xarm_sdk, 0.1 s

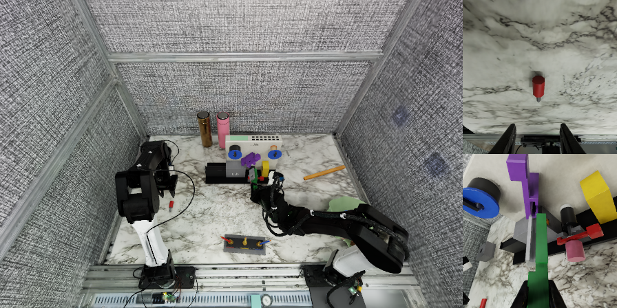R 317 -35 132, 86 34 -39, -1 -74 -67, 17. L 307 345 81, -30 0 -95, 0 -100 0, 43. Camera -118 64 887, 63 0 -78, -1 -100 -1
right.set_servo_cartesian([316.7, -35.5, 132.0, -119.9, -39.3, -48.2])
right.set_gripper_position(159)
left.set_servo_cartesian([306.6, 345.1, 81.0, -179.8, 17.5, 0.0])
left.set_gripper_position(397)

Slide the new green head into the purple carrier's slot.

right.set_servo_cartesian([318.4, -37.7, 130.7, -120.0, -39.3, -48.3])
right.set_gripper_position(0)
left.set_servo_cartesian([306.7, 345.1, 81.0, -179.8, 17.4, 0.1])
